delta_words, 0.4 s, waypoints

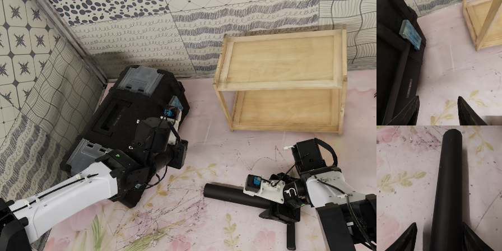R -61 839 312, -71 69 12, 20 3 98, 60. L -266 732 468, 12 70 70, 91 20 -35, 51. Camera 866, -25 79 56, 95 30 0

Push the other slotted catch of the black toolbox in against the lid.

R right 50 up 83 near 16 ccw 1 tipleft 2 close 1 L left 47 down 38 near 101 tipnear 12 cw 3 tipleft 15 close 1
